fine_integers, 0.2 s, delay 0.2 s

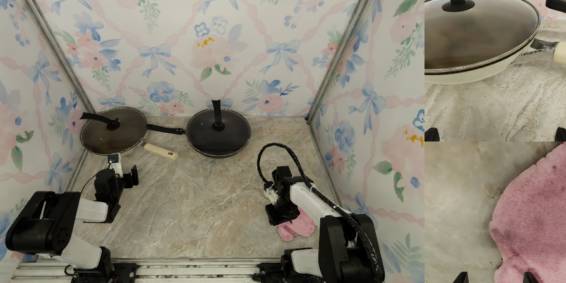R 174 -290 43, -4 0 -100, 30 -96 -1, 44. L 369 319 91, 92 12 -37, 10 -99 -6, 93. Camera -136 -44 875, 64 0 -77, 0 -100 0
17397,-29007,4328,-31010,-4705,620,4414,36938,31899,9117,-25180,-766,-16912,9260

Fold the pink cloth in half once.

17956,-28933,1161,-31116,-4392,87,3860,36940,31900,9121,-25178,-766,-16914,9260
